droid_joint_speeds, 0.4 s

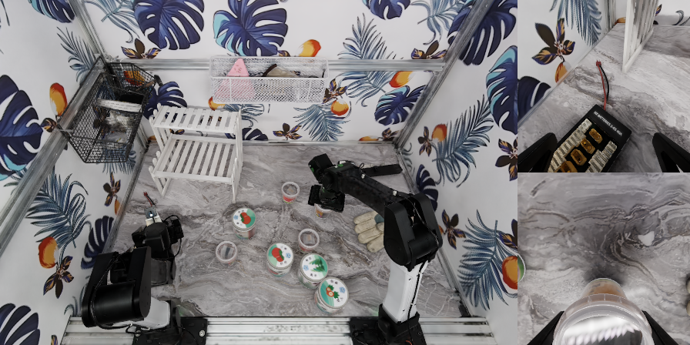R joints 22 113 85 -52 10 38, 389 -175 66, 21 -9 -97, -29 -96 2, 70. L joints 9 84 9 49 -16 -2, 312 405 59, 80 42 -43, 42 -90 -10, 94. Camera -118 61 892, 62 0 -78, 0 -100 0

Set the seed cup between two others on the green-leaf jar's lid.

[0.30, -0.49, -0.15, -0.38, 0.06, 0.33, 0.30, 0.00, 0.00, 0.00, 0.00, 0.00, 0.00, 0.01]
